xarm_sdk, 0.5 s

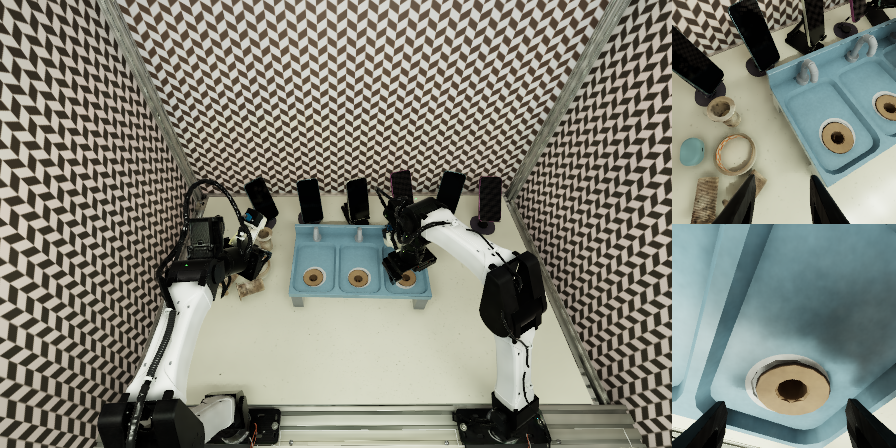R 343 -117 108, -3 -1 -100, 46 -89 -1, 79. L 335 256 228, 65 -38 -66, -50 -87 1, 36. Camera -117 67 892, 63 1 -78, 0 -100 -1
right.set_servo_cartesian([343.4, -117.1, 107.6, -179.7, 1.7, 27.5])
right.set_gripper_position(716)
left.set_servo_cartesian([334.5, 255.6, 228.0, 179.1, -48.7, -29.1])
left.set_gripper_position(328)

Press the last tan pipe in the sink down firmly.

right.set_servo_cartesian([342.5, -114.9, 90.8, -179.5, 1.2, 27.5])
right.set_gripper_position(721)
left.set_servo_cartesian([334.5, 255.6, 228.0, 179.1, -48.7, -29.0])
left.set_gripper_position(324)
